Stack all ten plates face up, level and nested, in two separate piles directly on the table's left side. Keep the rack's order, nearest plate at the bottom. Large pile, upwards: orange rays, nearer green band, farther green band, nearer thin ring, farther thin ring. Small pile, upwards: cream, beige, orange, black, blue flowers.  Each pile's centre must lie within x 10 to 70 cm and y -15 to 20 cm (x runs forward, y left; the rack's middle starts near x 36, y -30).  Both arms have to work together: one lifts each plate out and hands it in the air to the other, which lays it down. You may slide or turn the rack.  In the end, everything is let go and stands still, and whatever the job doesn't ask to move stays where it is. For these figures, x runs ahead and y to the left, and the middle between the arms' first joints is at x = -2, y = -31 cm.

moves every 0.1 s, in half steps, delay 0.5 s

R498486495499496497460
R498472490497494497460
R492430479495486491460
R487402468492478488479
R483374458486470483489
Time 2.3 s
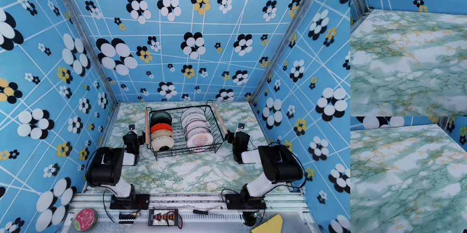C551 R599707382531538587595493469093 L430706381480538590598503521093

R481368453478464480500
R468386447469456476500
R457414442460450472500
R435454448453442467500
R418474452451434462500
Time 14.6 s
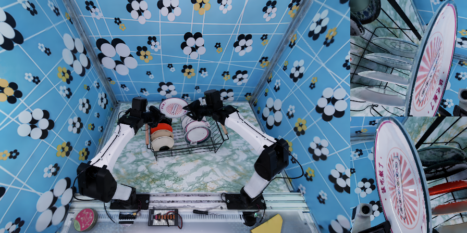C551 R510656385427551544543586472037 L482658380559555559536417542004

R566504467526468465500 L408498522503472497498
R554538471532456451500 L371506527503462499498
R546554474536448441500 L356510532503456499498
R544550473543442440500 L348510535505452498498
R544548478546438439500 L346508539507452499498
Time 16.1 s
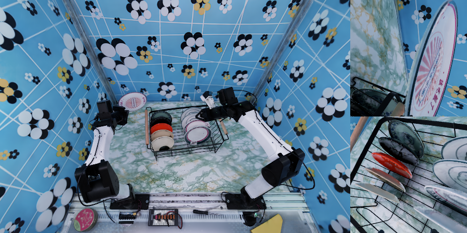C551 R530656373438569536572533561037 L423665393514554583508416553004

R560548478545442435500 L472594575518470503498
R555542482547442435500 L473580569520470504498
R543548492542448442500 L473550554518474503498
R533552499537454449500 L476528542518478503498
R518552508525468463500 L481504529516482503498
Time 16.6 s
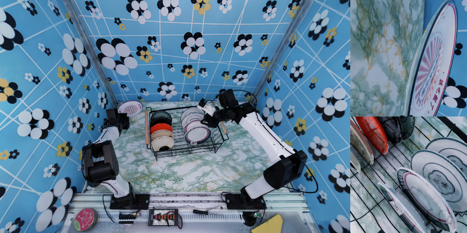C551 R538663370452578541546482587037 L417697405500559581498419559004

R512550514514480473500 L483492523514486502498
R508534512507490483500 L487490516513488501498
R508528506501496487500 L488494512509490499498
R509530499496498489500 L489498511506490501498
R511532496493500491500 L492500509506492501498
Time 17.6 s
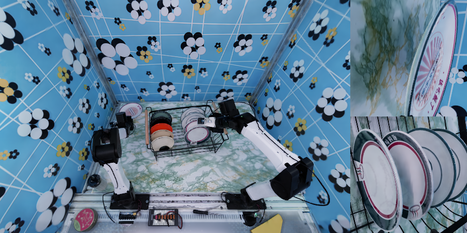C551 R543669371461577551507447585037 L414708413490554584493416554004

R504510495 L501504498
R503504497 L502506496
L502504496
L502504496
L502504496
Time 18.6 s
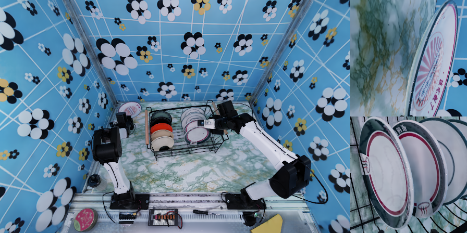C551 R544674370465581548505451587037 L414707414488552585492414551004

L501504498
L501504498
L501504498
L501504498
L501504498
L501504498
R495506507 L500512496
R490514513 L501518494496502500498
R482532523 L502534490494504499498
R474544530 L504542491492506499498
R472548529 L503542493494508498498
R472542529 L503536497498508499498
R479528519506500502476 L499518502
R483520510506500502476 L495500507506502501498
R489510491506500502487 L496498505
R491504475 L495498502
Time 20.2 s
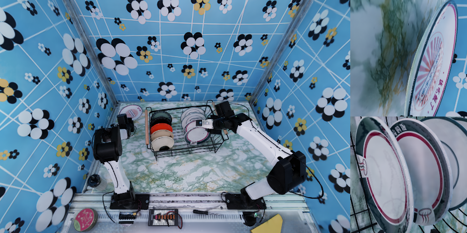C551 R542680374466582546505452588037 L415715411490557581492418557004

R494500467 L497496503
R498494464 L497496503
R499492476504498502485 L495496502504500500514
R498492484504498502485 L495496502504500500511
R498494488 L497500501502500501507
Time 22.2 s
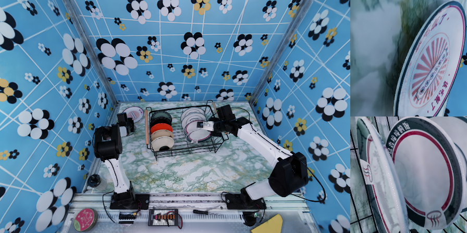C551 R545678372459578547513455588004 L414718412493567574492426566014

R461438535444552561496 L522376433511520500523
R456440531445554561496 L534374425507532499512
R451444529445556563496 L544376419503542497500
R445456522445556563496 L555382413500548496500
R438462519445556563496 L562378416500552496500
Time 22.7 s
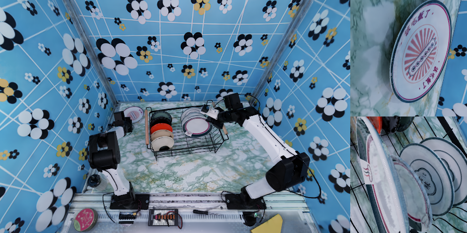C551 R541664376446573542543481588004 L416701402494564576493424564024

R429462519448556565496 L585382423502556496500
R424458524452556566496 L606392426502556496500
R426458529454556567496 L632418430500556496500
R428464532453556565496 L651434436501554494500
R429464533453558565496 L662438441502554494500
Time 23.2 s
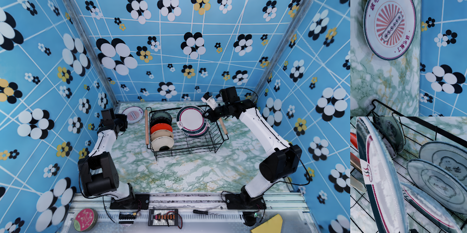C551 R535661379441572537572527564004 L421676390511559580506419558036

R429462535453558565496 L657432443504552495500
R432462536456558562496 L645426447506546496500
R435460540459558561496 L637424450508544497500
R447460543472548551496 L606438456506534496500
R459460541482538542496 L577450463506524496500
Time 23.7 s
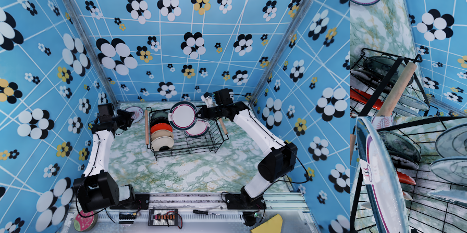C551 R523661379434566536574564519004 L444660379539556573524417551036

R474458541496526531496 L539468475503512497500
R482458538506516522496 L519476482
R485460535513508516496 L508476486
R485462530516504513496 L507474488
R485462530517502512496 L507474488
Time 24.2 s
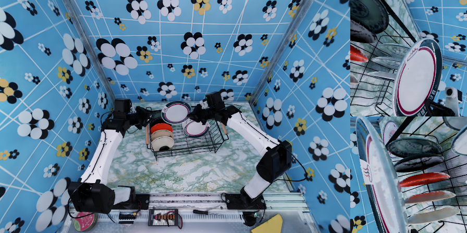C551 R513661380430560539553580471004 L470650372559552561536415538036

R486462529519500511496 L507474488
R486464527518500510496 L504478491
R489464521518498510496 L501486492
R493466517514498508496 L500492496
R495472511511498505496
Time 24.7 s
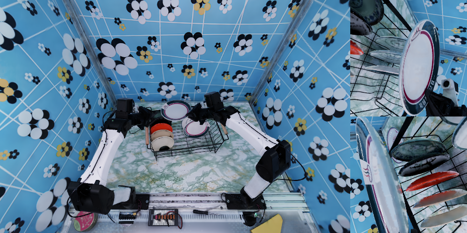C551 R513660381430559540548581465004 L471650372560553560536415538036

R497478507507498503496
R498486504
R499494502
hold
hold
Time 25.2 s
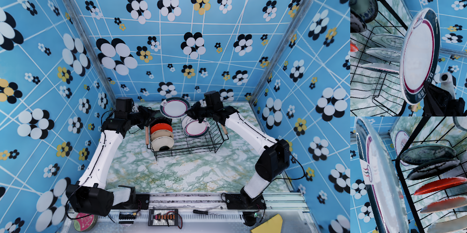C551 R511657384428554544545584470004 L472647370560551561535414537036

hold
hold
hold
hold
R502504496
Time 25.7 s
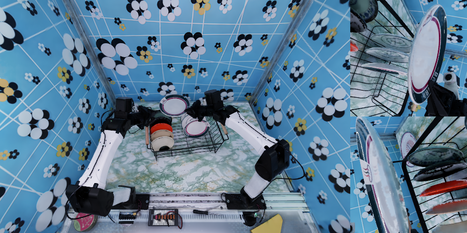C551 R511656384427552545544585472004 L472647370560551561535414537036

R503504497
R503504499
R501504498
R502504496
R501504498
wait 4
L507506505
L512510512
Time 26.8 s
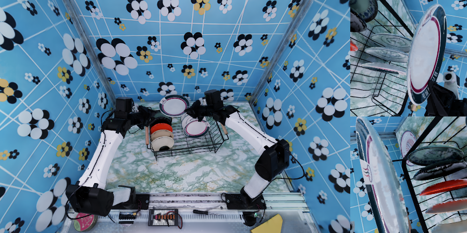C551 R511656384427552544544585472004 L472647370561551561535414537036

L527522524
L535532539
L539540547
L534546552500494500500
L527542544500492500500
L518536538502492501500
L510526528502492501500
L504520521502492501500
L498520514499492502500
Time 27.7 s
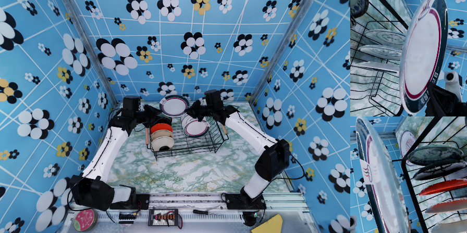C551 R511656384427552544544585472004 L480650375564551558536414536036

L496522509499494502500
L495524507497494503464
L496524505497494503464
L497520507498496504486
R500504496 L498512504
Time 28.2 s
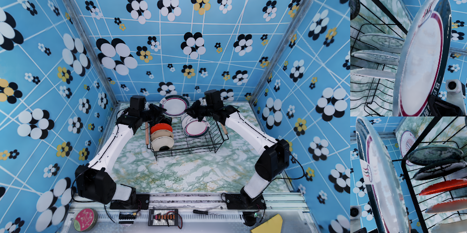C551 R511656384427552544544585472004 L483652379563549560535413535036

R500504496 L498510504
R498504495 L498510504
R498502495497500501534 L498508504
R498502495497500501534 L497508503
R498502495497500501524 L497504501
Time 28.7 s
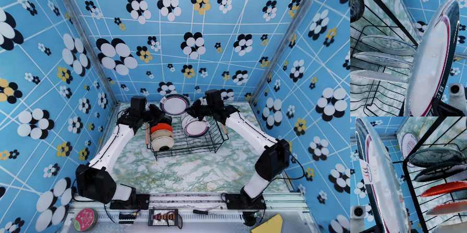C551 R511656385427552545544586473004 L483654380562550560534414537004

R500504496 L501482498
R501504498 L503480499
R499502497 L503480499
R501502498 L501482498
R510496491 L500482500
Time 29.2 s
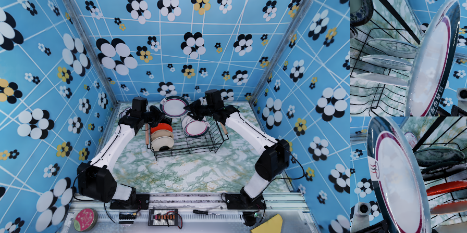C551 R511656385427552545544586473037 L483658380560553560536415539004

R519490486 L501482498
R540480473502496494500 L488484502503496497497
R558470466506494492500 L476484505503492497497
R565478471518480479500 L442488512503482497497
R562500481527468468500 L409492520503472497497
R552534490531456452500 L373496526505460498497
R544546495537448444500 L355504529503456497497
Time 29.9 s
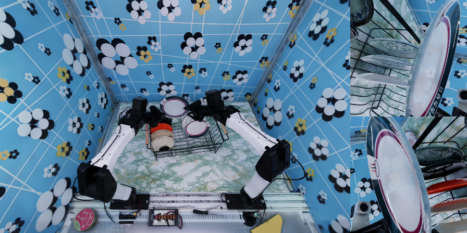C551 R512655383427552544544586472037 L483658380560553560537415538004

R540552498541442439500 L350508531503452497497
R539560499542440437500 L348508535503452497497
R542564498543438436500 L350504536506452496497
R544562499543438436500 L350502540508452497497
R546560500543438436500 L358516546508454497497
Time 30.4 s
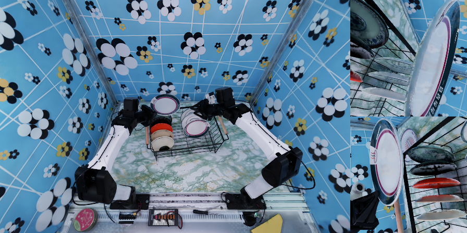C551 R522649379427554542559581498037 L464658384548554570529416545004

R549560502544440434500 L365532551506456496497
R553562503544440434500 L395558557506460496497
R555560504544442434500 L417578562506462496497
R556560507544442434500 L447602567508468497497
R555558508544442434500 L462616573510470498497
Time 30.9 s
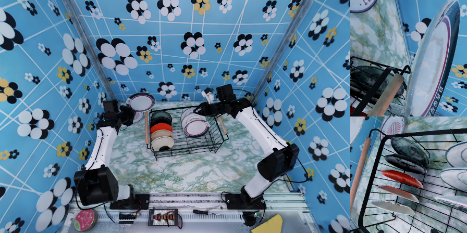C551 R527654379433565536573551545037 L433660390522554581514416552004

R555558508544442434500 L471618577513470499497
R557560505542442433500 L479612580515470500497
R558562503542442433500 L478592577519472502497
R558550503545442435500 L476574572521472502497
R550544510544450443500 L476544557523476501497
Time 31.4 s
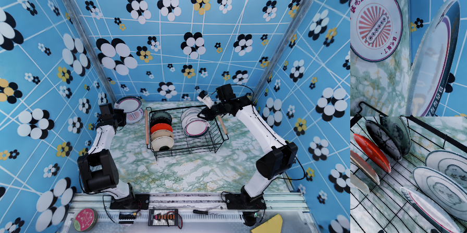C551 R533659380444574537560505579037 L417681399504558581502419558004

R540540517541456450500 L479522543522480501497
R527542523527470463500 L485498530520484500497
R518542523515482474500 L489488521517488501497
R514530517507492483500 L493488517515492500497
R513528510501498487500 L493492512512494498497
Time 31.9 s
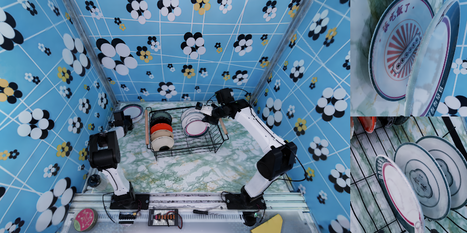C551 R540668380457580542524465591037 L416706410494560580495420560004

R514528504496500489500 L494498508510494498497
R513530499493502491500 L495500507507494499497
R514532497491502492500 L496502505505496498497
R513532495491502492500
R513530495490502493500
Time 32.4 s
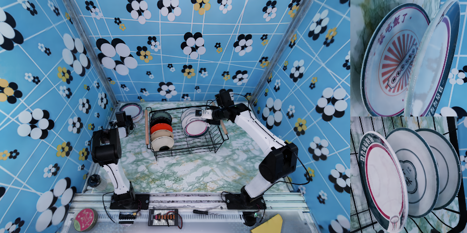C551 R541670384461578549507449586037 L414706413490555583494416555004

R511528496490502493500
R508522497491500496500
R506512496
R505502498
R501496498
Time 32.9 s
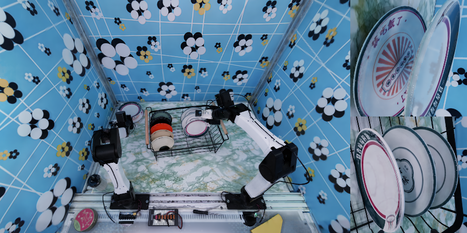C551 R542671384463579549506449586037 L414706414488553584492415552004

R500494500
R499494502
R499494502
R497494501
R497494501
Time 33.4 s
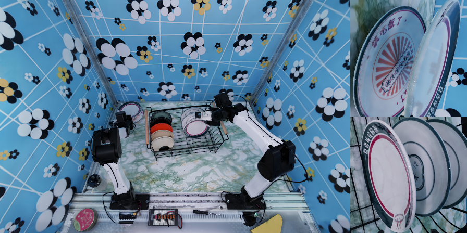C551 R542674384465582546504453588037 L414706414488552584492415552004

R496494500
R496494500
R497494501
R497494501
R497494501
R497494501
R499494502
R499494502
R499496502
hold
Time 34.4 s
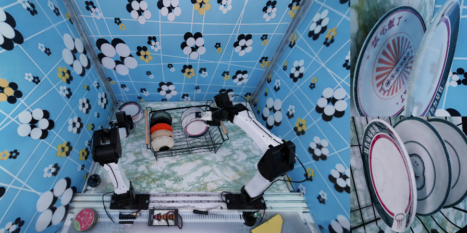C551 R543674384464582545504453588037 L414706414488552584492415552004

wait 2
R497506507 L501510498
R494516515503502499500 L503518497496504498497
R487532525 L506534496495506496497
R483550534 L508546497494510493497
R481564533 L510544498494512493497
R482568527496504498500 L507536499499510493497
R485558511497504497476 L501516503503506497497
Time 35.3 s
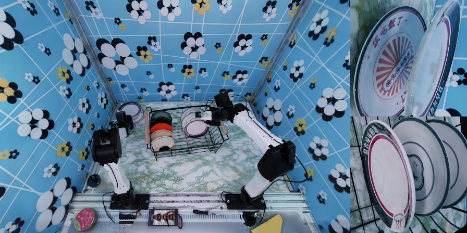C551 R542674385464580547505451587037 L414708413489554584492416553004

R487546499499504497476 L498502504505504498497
R494534484499504497487
R499526471
R504514469501504498500
R505504467
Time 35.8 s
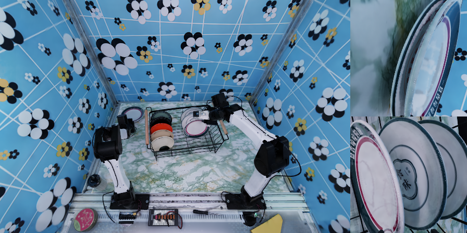C551 R539680390463580548505450587021 L415716412494558581492418557004

R504506476501504498485 L501500503503502499514
R503508484499504497485 L501498503503502499510
R504512486497504497500 L502500501500502500507
R503514488497504497500 L501510494
R503514488497504497500 L499512493
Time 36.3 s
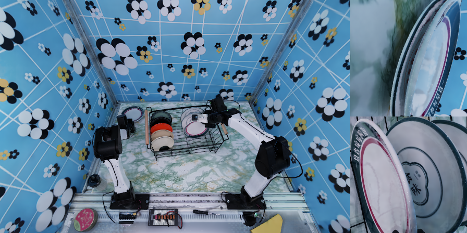C551 R539683386463579548505450586014 L415716412495557582491418557004

R503512488497504497496 L499512493
R503512488497504497496 L499512493
R506506492496504500496 L501512494490498498500
R508496492494502504496 L500510496486498498500
R513474495492500514496 L499506497476498496500
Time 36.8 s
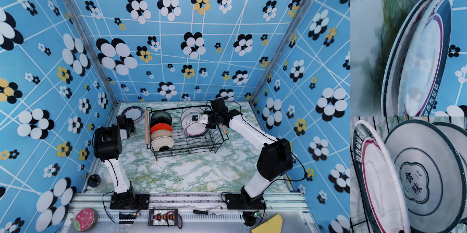C551 R539682386463578550505448585004 L415715413496554584493416554014

R519448495492500525496 L499498502469498496500
R518422494487500536496 L501488492471500496500
R512396497487502545496 L505486474473500497500
R493388497480514552496 L508470456481500498500
R477390499473522558496 L506440450494498499500
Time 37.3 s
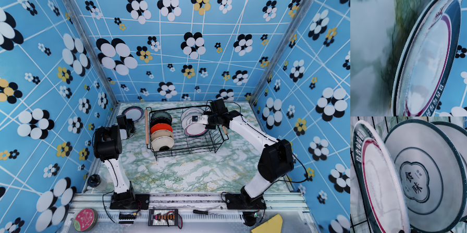C551 R539682385463578550506448585004 L415717412496559580492420559014

R460400502463532560496 L508402447506500502500
R456412512455540564496 L509394439510502502500
R457428519449548563496 L515392430508510501523
R460438518445552561496 L523390425506520501523
R456444512445552561496 L536388415504532500512
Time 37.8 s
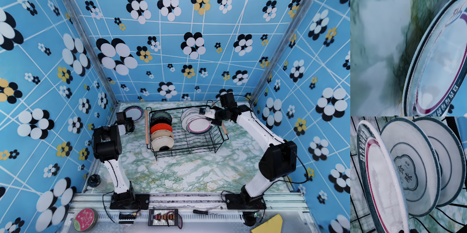C551 R545671386454576546524461589004 L416713410498569573490428568014

R450444509446552564496 L548388409501542498500
R437452504448552565496 L559394403497548497500
R428458502450552566496 L565398404495552496500
R423458502452552566496 L587400413497554497500
R424460504454554567496 L606406419499554497500
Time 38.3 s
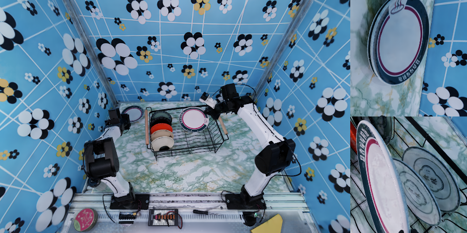C551 R539662388445574540559500581004 L417687400501559581496419559036

R430452507456556566496 L634426427497554497500
R431440509460556568496 L654440431497554497500
R431424509465556567496 L663446435500554496500
R431416509466558568496 L658444437502550496500
R434412511470556565496 L644438442503546497500
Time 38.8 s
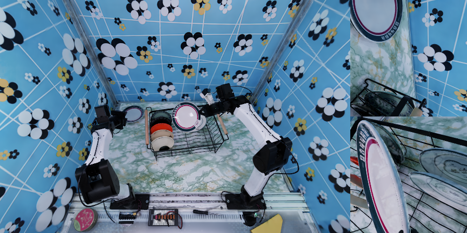C551 R530663385439571534577544545004 L426664386522555580513417554036

R437416514472556564496 L638436446505542498500
R450418520483548554496 L605448454503532499500
R462420523493538547496 L576460459501524498500
R476416527507524535496 L536476472498510499500
R485414526516514529496 L517486481
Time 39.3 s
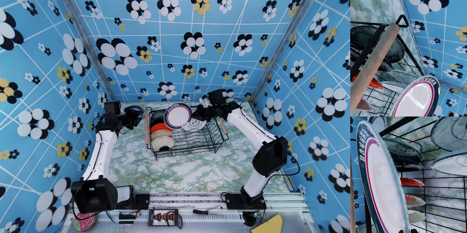C551 R518666382433566534569572493004 L457653377550553569529415544036

R487414525524506521496 L509492484
R488416523527502518496 L506490485
R489416521530498517496 L504490486
R487416520530498517496 L504490486
R488420519528498516496 L503490488
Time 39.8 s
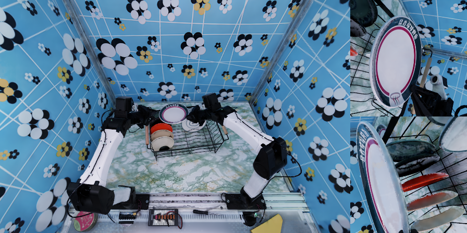C551 R513666381432563537551577462004 L471647372560551561535414537036

R488432517524498515496 L501490492
R489450515518498510496 L500492496
R491470511512498507496
R493486506506498502496
hold
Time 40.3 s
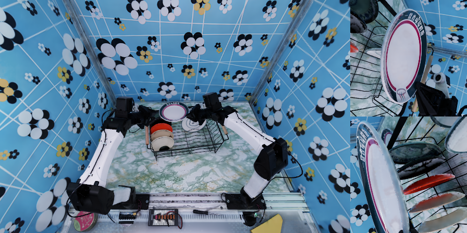C551 R513660382430558542547581466004 L472647371561552560536415538036

R498506499
R498508499
R500508500
R500510500
R500510500
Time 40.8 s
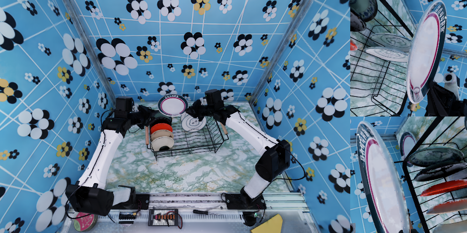C551 R511655384428552546544585472004 L472646370560552561535414538036

R500512500
R500512500
R500512500
R500510500
R500508500
R499508502
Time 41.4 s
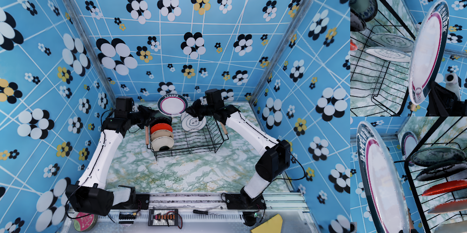C551 R511654384427551546544586473004 L472646370560552561535414538036

R499506502
R499506502
hold
hold
hold
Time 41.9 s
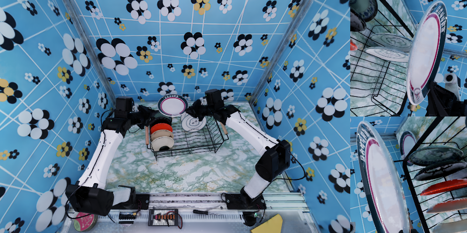C551 R511655384428552545544585472004 L472646370560552561535414538036

L504506506
L508510512
L519522526501500503500
L528536542500500504500
L532548553499498506500
L528552556498496506500
L522544546498496504500
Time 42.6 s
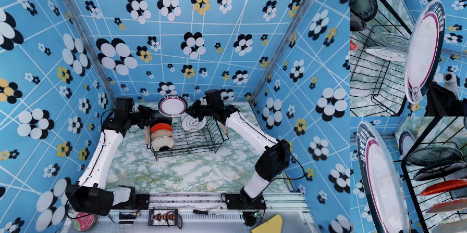C551 R511655384428553545544585472004 L473646370561551561536414537036

L516534539
L510528528
L507524520
L503522514
L500522511
